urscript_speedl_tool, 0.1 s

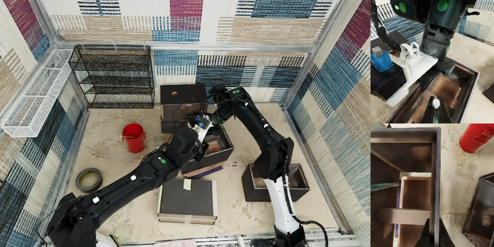R 85 712 531, -56 82 -13, -36 -10 93, 9. L 81 628 454, 50 42 76, 80 9 -59, 4. Camera 888, 2 77 64, 100 -3 0

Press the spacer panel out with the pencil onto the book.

speedl(in_tool([0.000, 0.000, 0.000, 0.00, 0.00, 0.00]), a=5) # right
rq_move(255) # right
speedl(in_tool([0.125, -0.008, -0.043, 0.01, 0.24, -0.02]), a=5) # left
rq_move(255) # left
